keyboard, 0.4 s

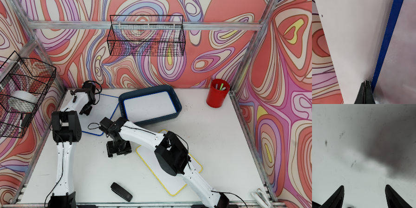R -190 847 392, -20 98 -7, 92 21 32, 63. L -480 871 674, -64 76 12, 75 65 -8, 0. Camera 883, 0 76 65, 100 0 0

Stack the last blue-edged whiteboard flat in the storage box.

R> a4 s5 q7 j1 L> a15 r14 w7 i1 j1
